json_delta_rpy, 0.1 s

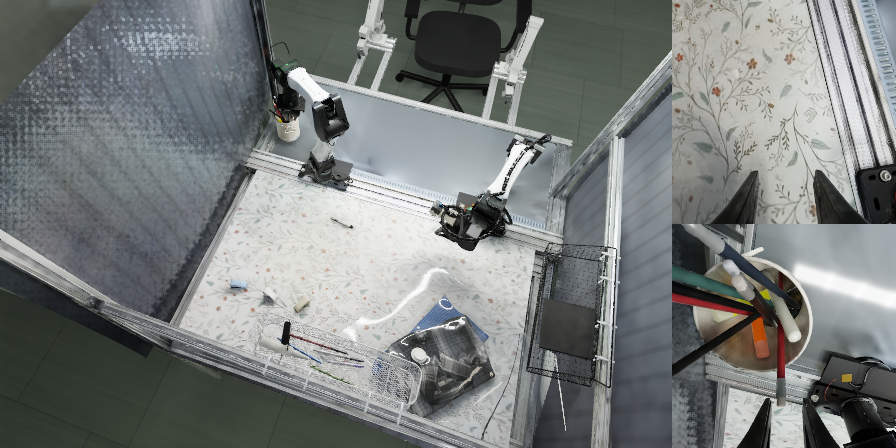R -124 -478 159, 0 -8 -100, -26 96 -8, 24. L 136 168 125, -10 -56 -82, -98 17 0, 38. Camera 866 33 1448, -43 -14 -89, -32 95 0

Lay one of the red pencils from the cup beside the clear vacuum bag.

{"right": {"position": {"x": -0.3, "y": -0.1, "z": -3.8}, "rotation": {"roll": -0.2, "pitch": 0.0, "yaw": 0.0}}}
